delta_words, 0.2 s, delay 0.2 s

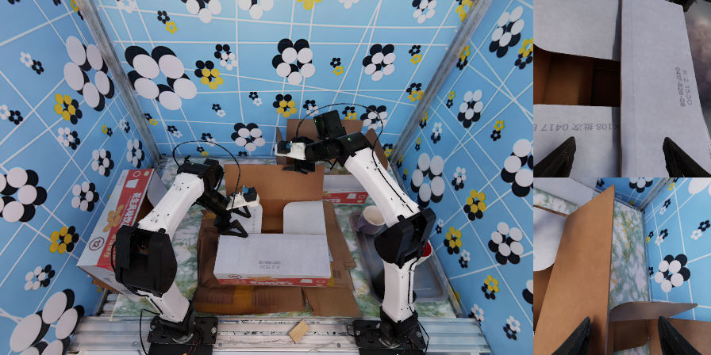R 70 578 565, -70 62 35, 1 -48 88, 59. L -59 673 379, 69 69 -21, -6 -24 -97, 78. Camera 886, 1 76 64, 100 -1 0

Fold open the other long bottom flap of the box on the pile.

R left 1 down 3 near 2 tipaway 0 open 1 L right 3 up 5 near 6 tipnear 3 ccw 1 tipright 3 close 1
